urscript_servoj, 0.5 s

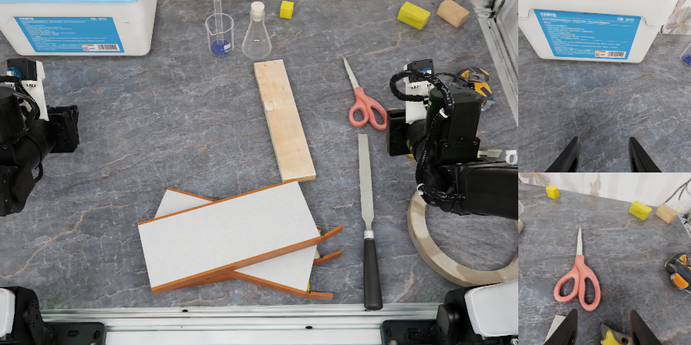R joints 6 80 23 28 5 -5, 370 -276 87, 87 1 -50, 9 -99 12, 46. L joints 5 81 22 30 6 -2, 369 312 90, 88 -5 -48, -2 -100 6, 45. Camera -119 -8 727, 50 -2 -87, -1 -100 2
servoj([0.1076, 1.4032, 0.4093, 0.4821, 0.0793, -0.0919]) # right
rq_move(130) # right
servoj([0.0915, 1.4116, 0.3914, 0.5155, 0.1034, -0.0271]) # left
rq_move(133) # left

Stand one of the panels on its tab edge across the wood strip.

servoj([-0.0336, 1.3297, 0.8177, -0.4656, -0.5443, -0.6280]) # right
rq_move(254) # right
servoj([0.2828, 1.1297, 0.6841, -0.6950, 0.7548, 0.6375]) # left
rq_move(254) # left
